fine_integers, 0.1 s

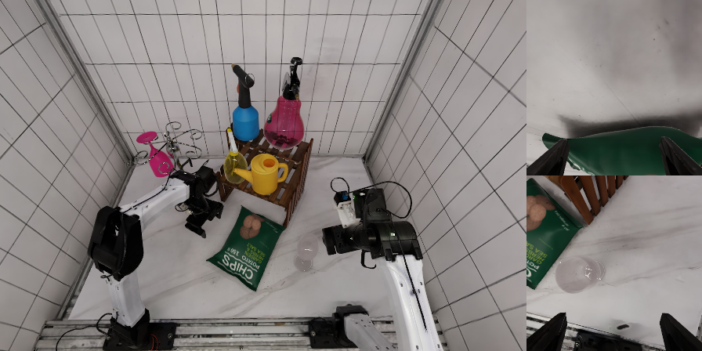R 199 -280 242, 45 10 -89, 21 -98 -1, 87. L 327 123 81, -4 -17 -99, 85 -52 5, 82. Camera -126 -59 887, 65 -1 -76, -1 -100 0
19856,-28038,24198,-29796,-3216,-7282,8653,32736,12329,8116,26297,14636,-1780,8157

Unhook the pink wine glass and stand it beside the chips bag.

19868,-28038,24204,-29796,-3216,-7282,8766,39645,17043,13580,26276,10684,2846,8092
